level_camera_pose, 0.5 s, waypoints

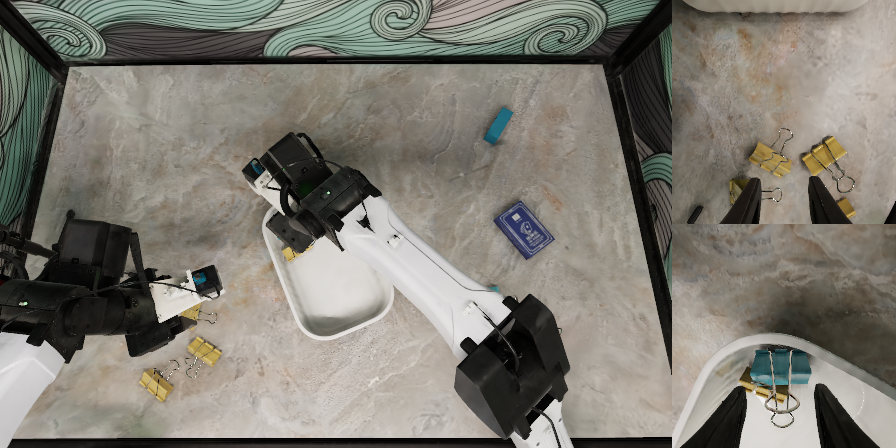R -76 685 222, -34 92 18, 62 8 78, 45. L -231 654 70, 32 94 9, 37 -4 -93, 36. Camera 753, -1 95 30, 100 1 0
R481671306466592518562508578045 L442664268532594509537496407036

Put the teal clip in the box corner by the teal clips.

R481671306466592518562508578046 L442660269527595516552500415036
